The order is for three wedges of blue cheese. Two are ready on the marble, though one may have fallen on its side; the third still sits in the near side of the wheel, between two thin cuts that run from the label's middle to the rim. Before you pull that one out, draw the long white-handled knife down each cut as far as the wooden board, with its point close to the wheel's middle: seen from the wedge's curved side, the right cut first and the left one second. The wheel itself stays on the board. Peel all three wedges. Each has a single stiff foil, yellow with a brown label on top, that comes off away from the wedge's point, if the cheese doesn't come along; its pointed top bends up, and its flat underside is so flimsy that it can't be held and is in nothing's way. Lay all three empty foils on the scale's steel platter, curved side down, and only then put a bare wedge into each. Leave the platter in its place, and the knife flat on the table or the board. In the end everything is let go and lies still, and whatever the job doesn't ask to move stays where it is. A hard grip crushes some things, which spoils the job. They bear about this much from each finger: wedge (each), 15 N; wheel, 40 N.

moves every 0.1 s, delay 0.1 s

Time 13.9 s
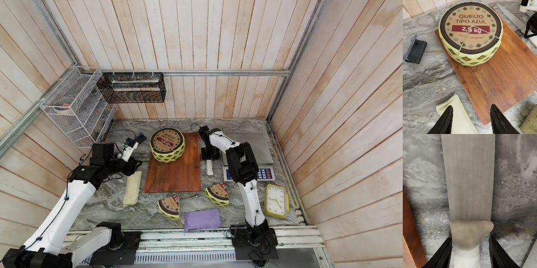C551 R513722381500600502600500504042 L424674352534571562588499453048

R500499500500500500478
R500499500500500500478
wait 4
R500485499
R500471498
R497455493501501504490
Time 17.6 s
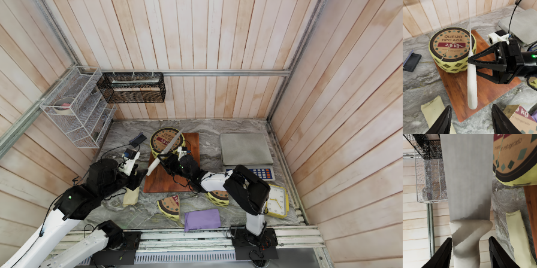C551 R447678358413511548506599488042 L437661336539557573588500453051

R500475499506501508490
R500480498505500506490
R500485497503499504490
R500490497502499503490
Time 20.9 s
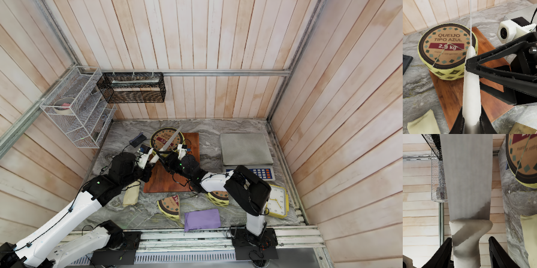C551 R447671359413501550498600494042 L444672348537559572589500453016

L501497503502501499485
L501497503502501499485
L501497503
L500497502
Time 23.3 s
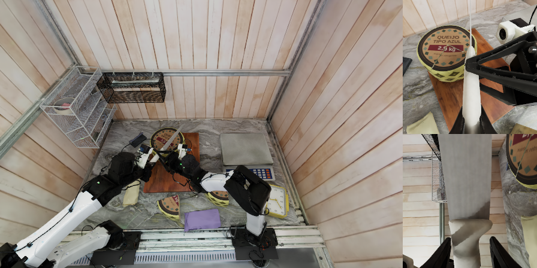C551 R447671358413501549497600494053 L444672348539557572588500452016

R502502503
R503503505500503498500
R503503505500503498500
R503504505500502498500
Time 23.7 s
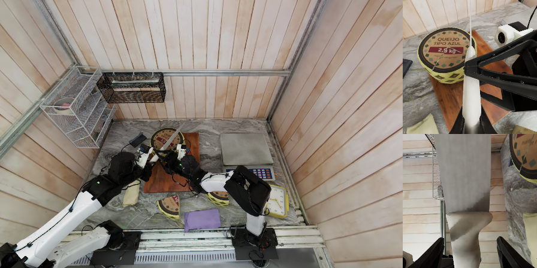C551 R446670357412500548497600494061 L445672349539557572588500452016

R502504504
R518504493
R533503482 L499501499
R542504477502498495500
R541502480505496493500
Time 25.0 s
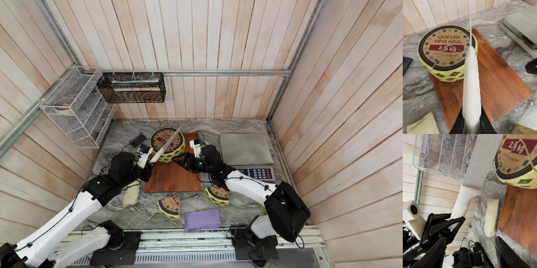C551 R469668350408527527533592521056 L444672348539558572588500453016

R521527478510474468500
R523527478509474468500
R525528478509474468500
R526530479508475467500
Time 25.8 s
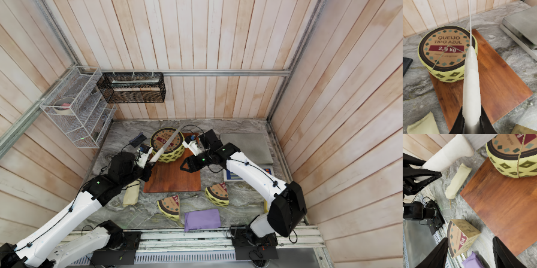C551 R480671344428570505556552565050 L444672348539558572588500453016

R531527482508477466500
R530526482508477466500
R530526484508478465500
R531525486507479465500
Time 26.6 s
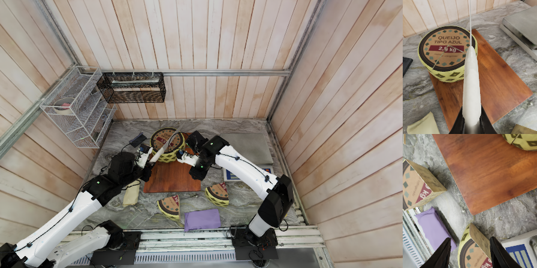C551 R493678338476597505539505592044 L444672348539558572588500453016

R523542485490496465500
R523543485488499466500
R522536485488501470500
R520529486490502474500
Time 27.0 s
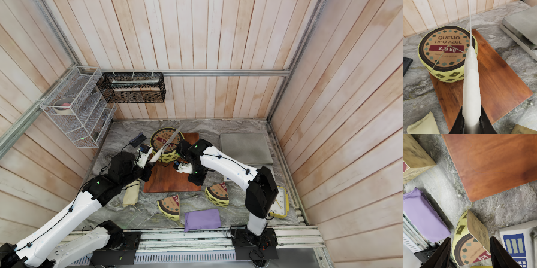C551 R496689335505600498533500594044 L444672348539558572588500453015

R516517488492502481500
R513509490494502487500
R512505492495502490500
R511505492495502492500
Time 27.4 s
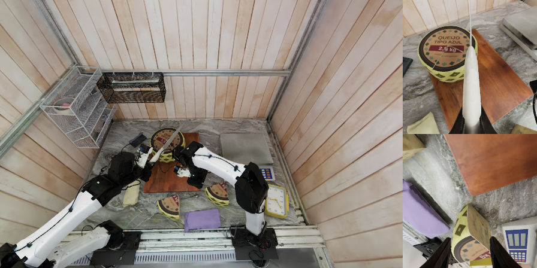C551 R498694334517598495533499594044 L444672348539558572588500453015

R510506492495502492500
R509506491495502492500
R508506492495502493500
R506504494496501495500
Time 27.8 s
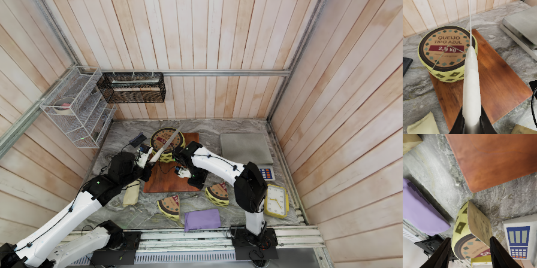C551 R500694333521597493534499594044 L444672348539558572588500453015

R503501497498500498500
R501500498
R500500500
hold
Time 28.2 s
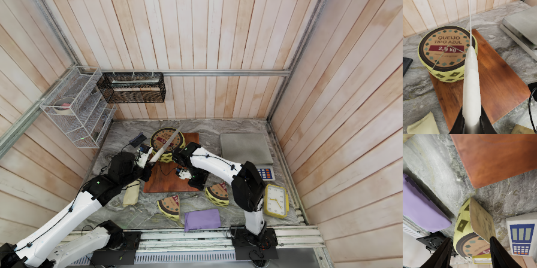C551 R501695332524597490535501594044 L444672348539558572588500453015

hold
R502510498
R504520497
R507530496
R506531497501499502500
R504529500503498504500
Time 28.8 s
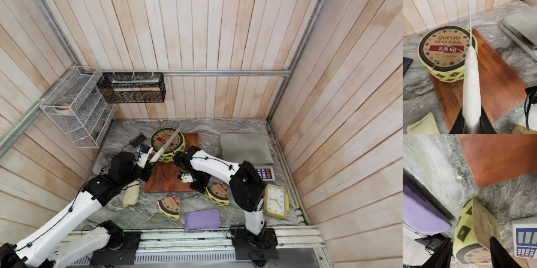C551 R504702330528595488535502594044 L444672348539558572588500453015

R503526502504498505500
R506517502504499506500
R510509503504500506500
R513502506504505505500
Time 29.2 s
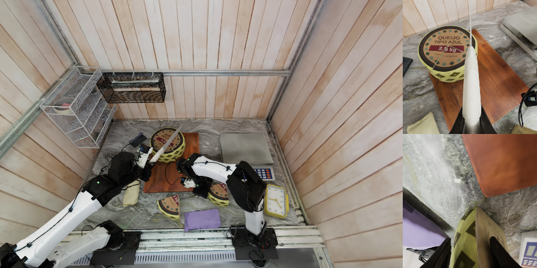C551 R506711328528595489533501594044 L444672348539558572588500453015

R517500508502511503500
R519499511501518502500
R522499514501522500500
R525499514501525499500
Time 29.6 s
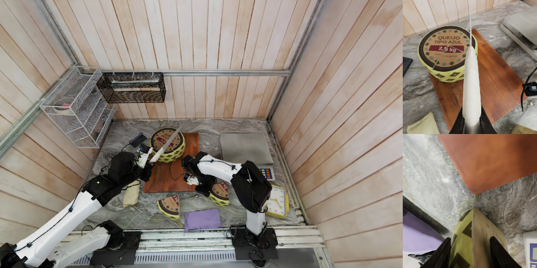C551 R509711331522597487544503590044 L444672348539558572588500453015

R526499513501525498500
R526499511501526498500
R527498510501526498500
R528498508500526498500
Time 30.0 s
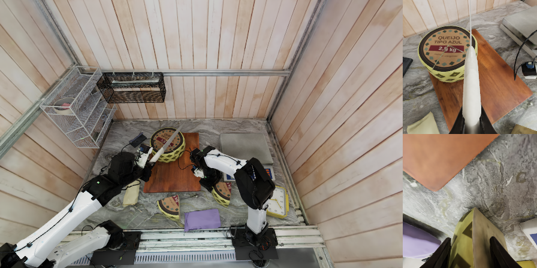C551 R515711336517597482565503576044 L444672348539558572588500453015

R529498506500526498500
R530498503500526498500
R530498501500526497500
R530498499500526497500
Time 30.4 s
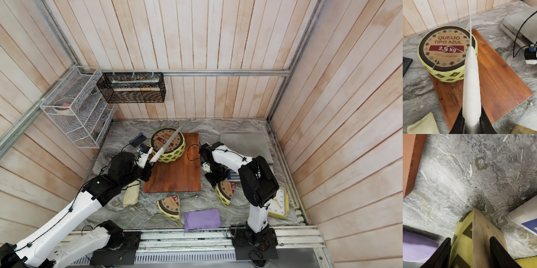C551 R522711339511597478583503556044 L444672348539558572588500453015

R530498497499526498500
R530498495499527498500
R530498493499527498500
R529498491499526498500
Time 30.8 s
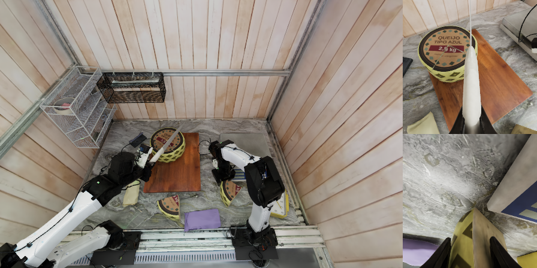C551 R530711341506597476595502531044 L444672348539558572588500453015

R528498489499526498500
R527498487498526499500
R526498486498526499500
R518498487498519499500
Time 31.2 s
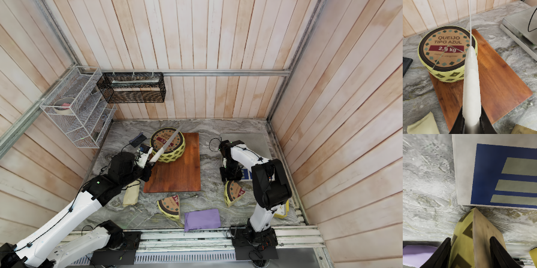C551 R537711340499597476600502505044 L444672348539558572588500453015

R511498488498511499500
R504496494498504499500
R502494499498500499500
R501490502 L505501499500497500490
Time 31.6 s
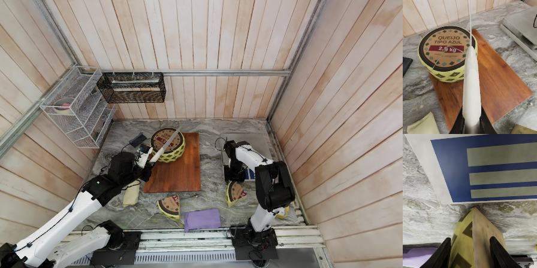C551 R540711339497597476600501494044 L444672348539558572588500453015

R501487506498498500500 L511501498500493500490
R502477506 L520503495499486499490
R502468504 L524504495499478498490
R503459502 L524504497500472497490
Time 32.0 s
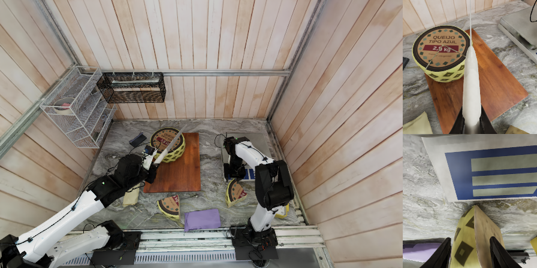C551 R540706342498597475600501494044 L451672346537558573589500455015

R504456500499498500500 L519503499501467497490
R504462501503495502500 L514503499501464498490
R504469504508491504500 L511504498501463499490
R503476510516486508500 L509505496501463500490
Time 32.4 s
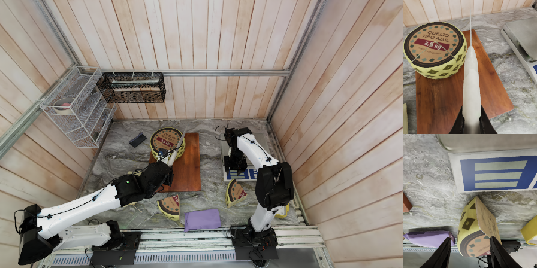C551 R539694345497597478600503497044 L465673344523558578597497475015

R501478517523483512500 L506507494502463501490
R499481525528480514495 L505509492502464503490
R496486528530479515495 L503509490502465505490
R493488532531477516495 L501509489502466506490
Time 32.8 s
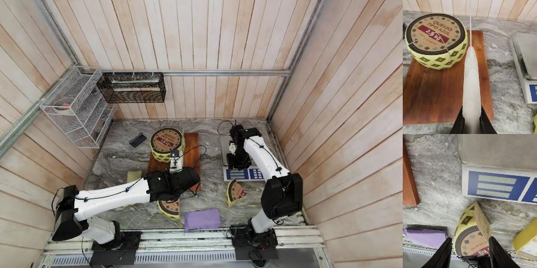C551 R540687348490599495599511512041 L478674342503559580599490504015

R492487534532477516500 L498507488502467508490
R491484536534476517500 L495507487502469507490
R489482537535476517500 L493506487503471507490
R488480538536475517500 L485508488502478508490
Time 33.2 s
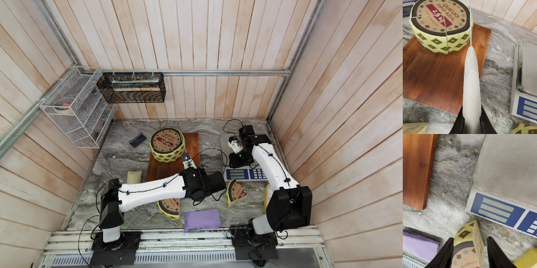C551 R540686355475596515592519534038 L491676340485562577593482533015

R487478538537475517500 L481511489500485510490
R487476538538475517494 L474516491497490513490
R487474536539475517494 L476520492494493515490
R487471535540474517495 L477517493494496516490
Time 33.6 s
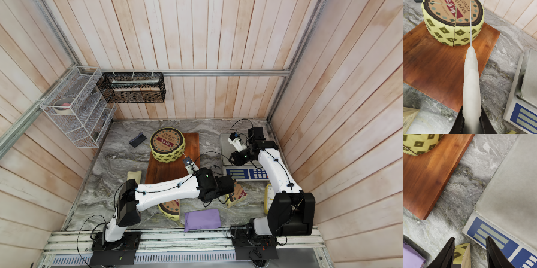C551 R538684364456584532580521556034 L493679339476563574585477547015

R487469534541474518500 L477512495495498516490
R488470530537477515500 L477506495497499516490
R489475525531480513500 L477504496498499516490
R490481516523485509500 L477503496498500516490
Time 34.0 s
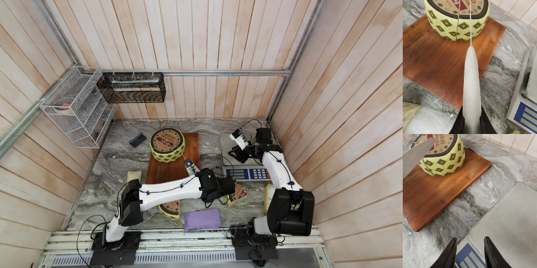C551 R536678372437564544565513575031 L493682338475566571584478550016

R493486510516490506500 L476503496498500516490
R495489505512494504500 L478503496498500515490
R498492504509496503500 L480503497498500514490
R499494503507497502500 L483502498499500512490
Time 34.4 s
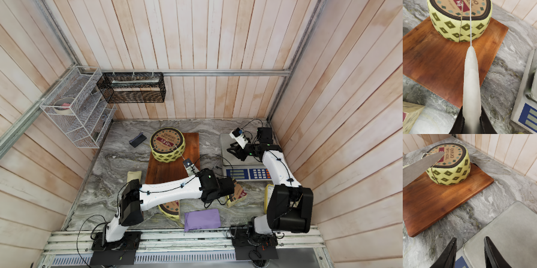C551 R534675375431556545558507581031 L491683337472565570585482550016

R499495503507497502500 L486500498499500510490
R499495503505498502500 L490498499500500506490
R500497502504499501500 L494497500501500504490
R500497501 L497497501
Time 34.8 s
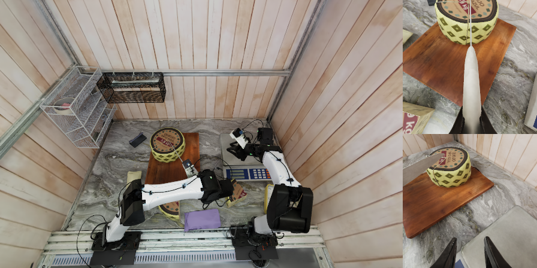C551 R533674375429553546557504582031 L488684336467564569586490550016

L498497501
L499498500
hold
hold
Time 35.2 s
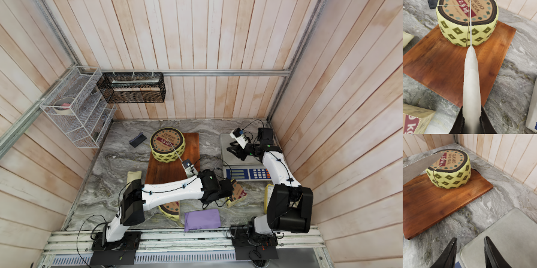C551 R533674376428552547556503583031 L487683337466563570586490550016

hold
L500503499
L501506498499500502490
L502507497499500503490
L502509497499500504490
L502507496499500504490
L502505495499500504490
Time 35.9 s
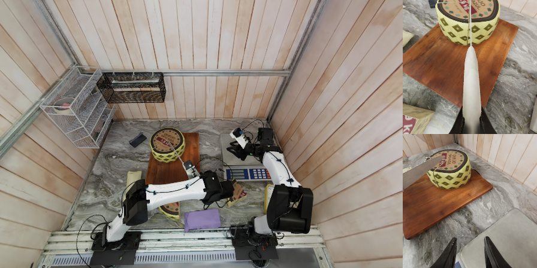C551 R533674375428551547556503583031 L488686337464562569586493551016

L500502495499500503490
L498499494499501503490
L496497494499501503490
L496497495499501503490
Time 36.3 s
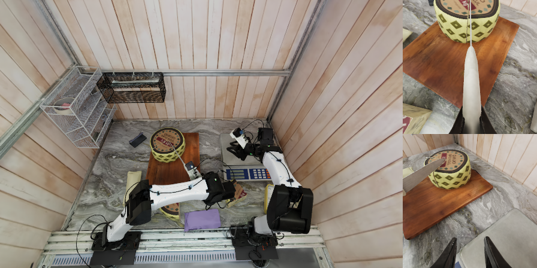C551 R533674375428551547556503583031 L489688337464562569585493551016

L496497495499501503490
L495497495499501503490
L495497495499501504490
L495497496499500503490
L494497498499500504490
L493497499499500504490
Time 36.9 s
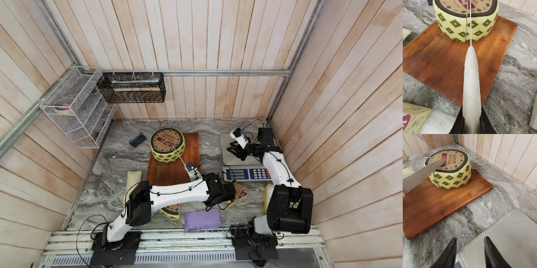C551 R533674375428552547556503583031 L490688336464562570586492551016

L493497499498500504490
L493497499498500504490
L493497499499500504490
L493497499499500504490
L494497498499500502490
L495496497500500501490
L495496497
L495496497
L495496497
L495496497
L496495497
L497495497
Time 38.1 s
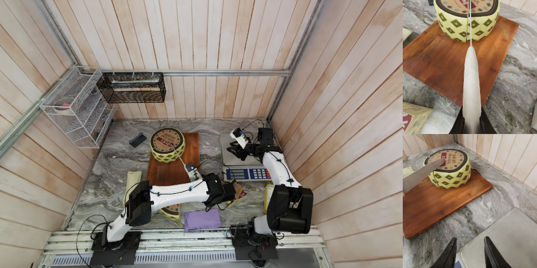C551 R533674375429552547556503583031 L489689336464562570586493551016

L497496498
L496498499
L496499500
L497500500
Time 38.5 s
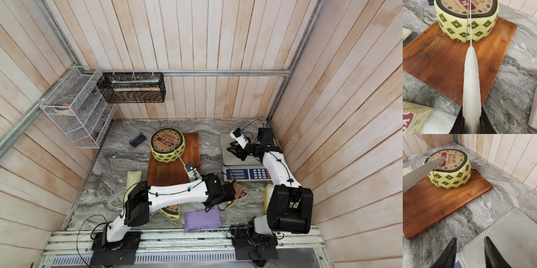C551 R533674375429552547556503583031 L489687335465562570586491551016

L497500500
L497500500
L497500500
L497500500
L497500500
L497500500
L498500500
L498499500
L498499500
L498500500
L498501500500499501490
L498501500
L498501500
L498501500
L498501500
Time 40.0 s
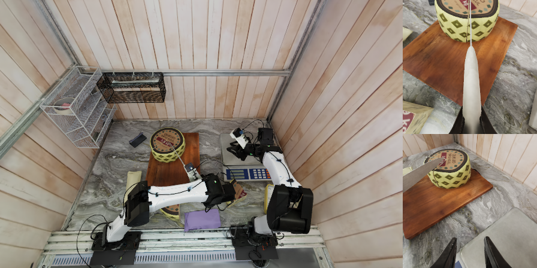C551 R533674375429552547556503583031 L489688335465562570586491551016

L498501500
L498501499
L498501499
L498501499
L498501500
L498501500
L498501499
L498501499
L498501499
L498505500499501503490
L498508500498501504490
L498510500498501504490
L499513499497501505490
L499515499496501506490
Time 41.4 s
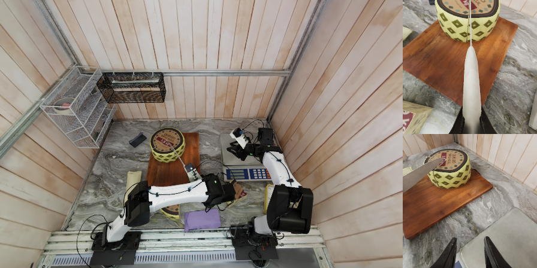C551 R533674375429552547556503583031 L489688335464562570585491551016

L499516499496501506490
L499513499496501505490
L499509499496501503490
L499507498496501503490
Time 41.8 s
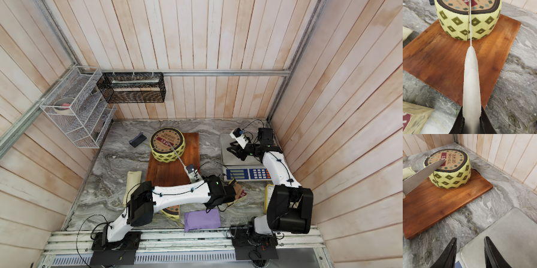C551 R533674375429552547556503583031 L489691335463561570586494551016

L499507498496501502490
L499507498497501502490
L499507498497501502490
L499507499497500502490
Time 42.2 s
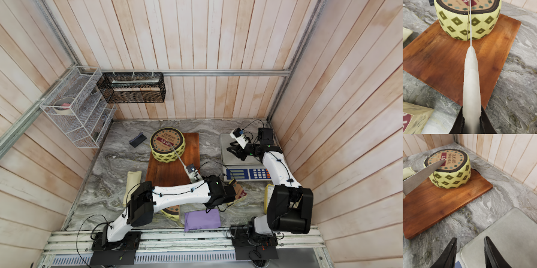C551 R533674375429552547556503583031 L489691335462561570586495550016

L499506499
L500505499
L500504499
L500504499
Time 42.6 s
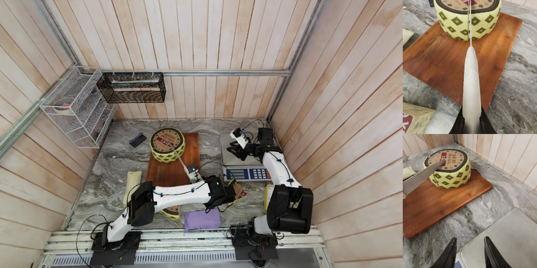C551 R533674375429552547556503583031 L489691335462561569587498550016

L501504499
L501504499
L501503499
L501503499
L501502499
L501502499
L501502499
L501502499
L502502499
L502502499
L502502499
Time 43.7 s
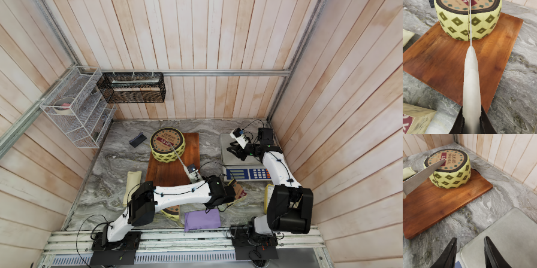C551 R533674375429552547556503583031 L488692335461561569587499550016

L501502499
L501502499
L502507499498500499490
L502513499497500500490
L503520499497500500490
L504528500497500499490
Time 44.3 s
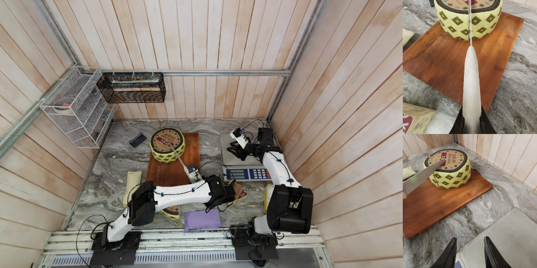C551 R533674375429552547556503583031 L488692335461561569587499550016

L505533500497500498490
L508531503500501496490
L508525505503500494490
L507522506504500494490
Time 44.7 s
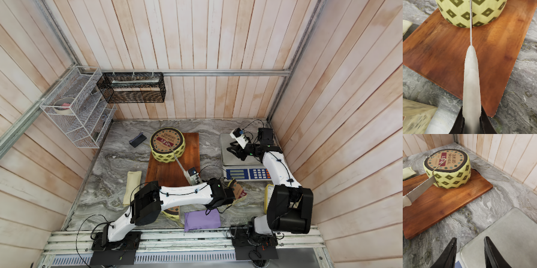C551 R533674375429552547556503583031 L488702333458565564586506550015

L507519506504500495490
L506517506505500495490
L506511506505500495490
L506509507505500496490
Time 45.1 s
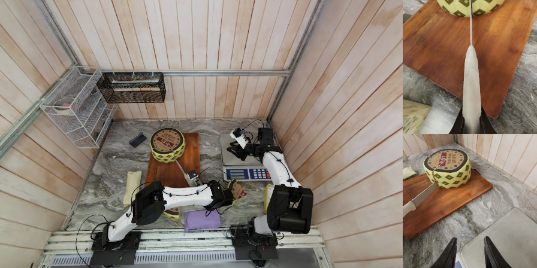C551 R533674375429552547556503583031 L488708333459566563586506550015

L506508506505500496490
L505509506505501496490
L505511506505501496490
L506512506505501496490
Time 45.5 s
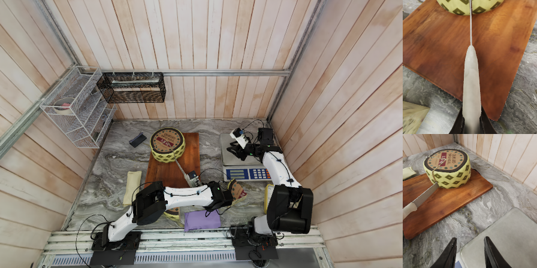C551 R533674375429552547556503583031 L487710333459566563586506550015

L506512505505500496490
L507511505504500496490
L507510505504500495490
L507508505504500495490
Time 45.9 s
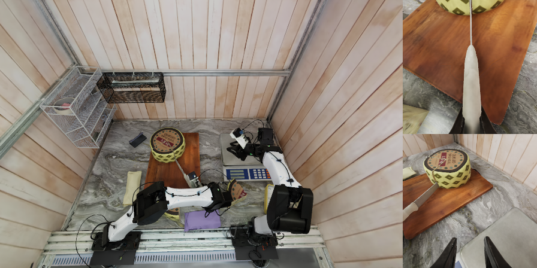C551 R533674375429552547556503583031 L487711334458564564586507550016

L508507504504500494490
L506504505504500495490
L506503505505500495490
L507502505505500495490
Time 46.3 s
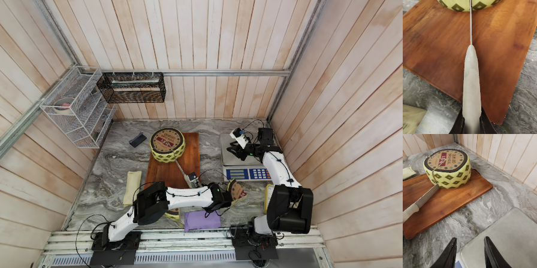C551 R533674375429552547556503583031 L487713334458565564586506550015

L507501504504500495490
L507501503503500495490
L507501503502500496490
L507500502501500496490
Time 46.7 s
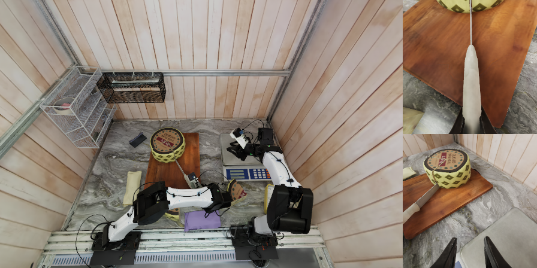C551 R533674375429552547556503583031 L487713334459564565586504551016

L506500501500501497490
L506500501
L505500500
L504500500
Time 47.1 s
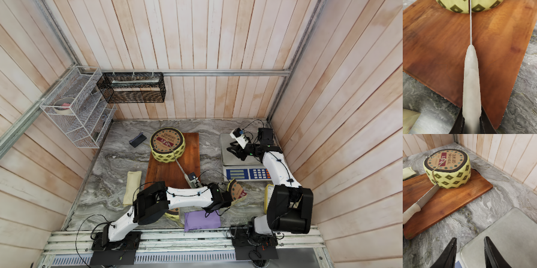C551 R533674375429552547556503583031 L488713335460564566586502551016

L504500500
L504500500
L503499500
L503499499
L503499499
L503499499
L503499500
L502499500
L503499499
L502499500
